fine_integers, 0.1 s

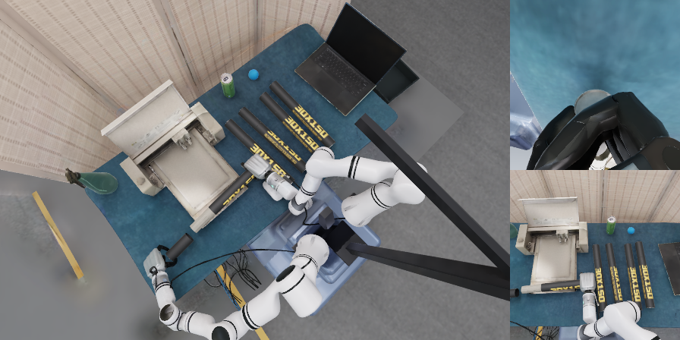R 377 62 60, 5 47 -88, 99 10 10, 48, tips -27 92 121, -37 132 139, -36 83 85, -46 84 66, -63 80 59. L 325 547 62, -12 -52 -85, 97 11 -21, 47, tips 7 91 121, 21 130 144, 23 80 81, 36 84 68, 53 80 60. Camera 188 199 1258, 15 -13 -98, -65 -76 0
37687,6211,6030,-18527,-20920,-5715,4784,-2668,9234,12087,-3736,13231,13850,-3638,8341,8475,-4625,8428,6598,-6297,8013,5875,32495,54711,6186,18084,21351,-7210,4702,700,9076,12117,2117,13026,14373,2267,8005,8098,3574,8375,6762,5286,8025,6042

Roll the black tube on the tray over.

37687,6211,6030,-18522,-20944,-5722,2376,-2696,9145,12172,-3736,13280,13856,-3633,8341,8465,-4625,8427,6598,-6297,8013,5875,32484,54722,6176,18072,21362,-7229,2402,707,9050,12146,2118,13009,14370,2266,8005,8097,3574,8375,6762,5286,8025,6042
